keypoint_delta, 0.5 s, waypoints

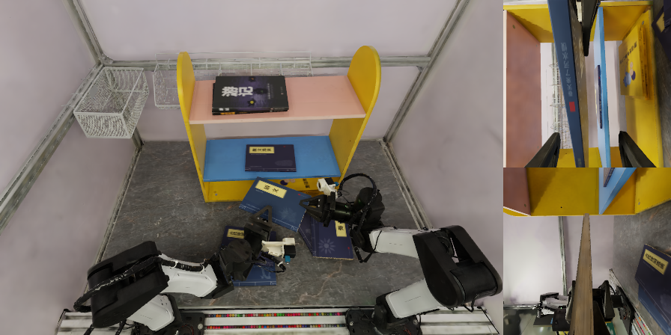R 150 679 422, -97 2 24, 1 100 -3, 6. L 46 684 387, 45 3 89, -4 100 -1, 56. Camera 872, 0 77 64, 100 0 0

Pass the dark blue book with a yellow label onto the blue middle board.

R500500500500506500500494500 L500502500504501500502492500
